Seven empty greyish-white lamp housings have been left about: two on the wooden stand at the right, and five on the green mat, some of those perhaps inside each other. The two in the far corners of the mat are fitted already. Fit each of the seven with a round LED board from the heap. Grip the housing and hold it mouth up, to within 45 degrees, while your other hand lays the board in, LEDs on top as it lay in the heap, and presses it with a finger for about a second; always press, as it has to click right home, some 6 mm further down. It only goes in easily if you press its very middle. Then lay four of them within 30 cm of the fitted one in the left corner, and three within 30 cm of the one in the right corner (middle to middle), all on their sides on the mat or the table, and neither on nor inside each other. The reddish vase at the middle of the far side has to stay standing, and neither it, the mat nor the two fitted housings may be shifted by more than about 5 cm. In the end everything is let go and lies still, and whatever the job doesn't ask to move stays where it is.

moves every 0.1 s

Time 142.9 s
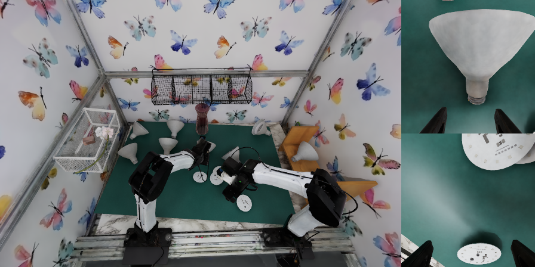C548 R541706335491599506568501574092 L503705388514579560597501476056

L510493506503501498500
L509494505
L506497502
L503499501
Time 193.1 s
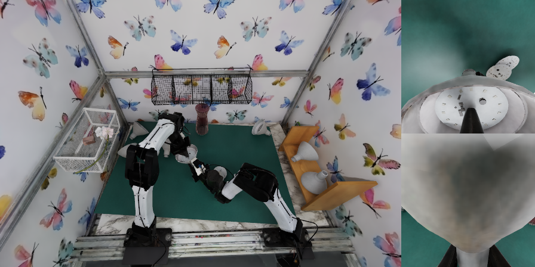C548 R487695374437503578577483562034 L485683374537592490592465517002

R513543498489500487490 L484469504502504500507
R529554504483503482490 L485470504506506500521
R544565510478506477490 L484471506510507501515
R544577509477506475490 L487482504508506502511
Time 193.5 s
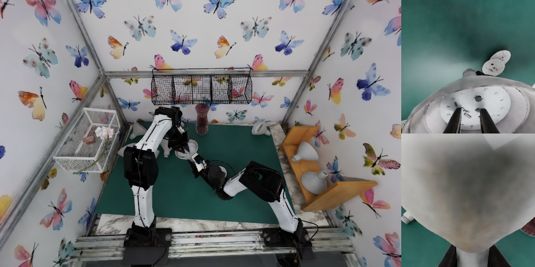C548 R489687376435501576575485564034 L484675375538592492592462510024

R538582504479506476490 L488486502506504502500
R528586496480505477490 L488488502505502502500
R524587493481505478490 L488489501504500502500
R524587492481505478490 L489488502504500502500
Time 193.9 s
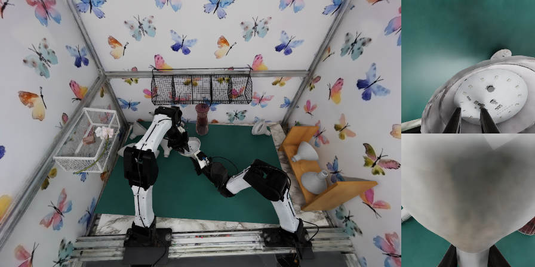C548 R491687378436503577576485564034 L484674375538592492593463507024

R525587493481505477490 L489488502504499502500
R523583493482505478490 L491489502504499501500
R518572495485504480490 L495490502503500500500
R524559501485504482490 L498487503506502500500
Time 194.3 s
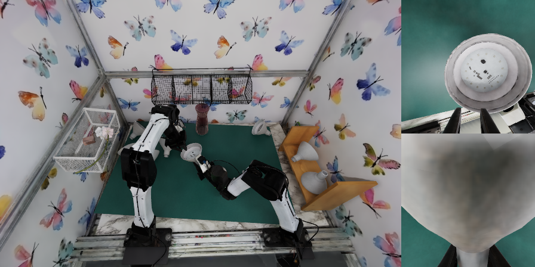C548 R496700377440518578576483563034 L481671375536593496593464506024

R532540511485505485490 L502490502508506500520
R538520521485506488490 L505492499509508500520
R536505525486505491490 L508494499510509500511
R531493525487504494490 L513503498509510501521
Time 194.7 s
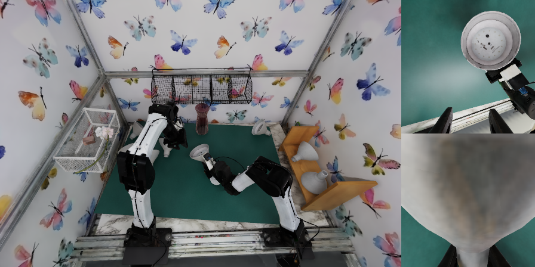C548 R509708385451535580580482557034 L480667375536593502593464498048

R526491524487503496490 L519512497508512502521
R523493524486502496490 L523517498508512502512
R524495526486503496490 L525520499508513502521
R525496526485503497490 L527521499509512502521
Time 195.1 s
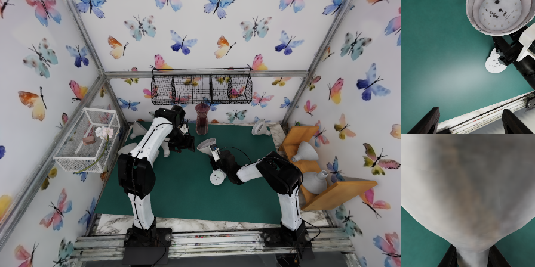C548 R519707395458545579584486552034 L486670371533594503593468484078

R525495526486503497490 L528521499509512501512
R525495525486503497490 L530523498509513501509
R525495525486503497490 L532524499510513501509
R524495525486503498490 L532525499510513501505
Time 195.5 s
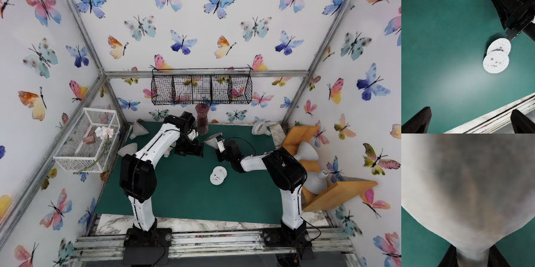C548 R529707406466554577588489546033 L494676368531595504591471469092

R525498525485503498490 L534526498510513501500
R526504524483504498490 L534527498510513501500
R523512519483503497490 L532525498510512501500
R522519518481503497490 L532526497510512501500
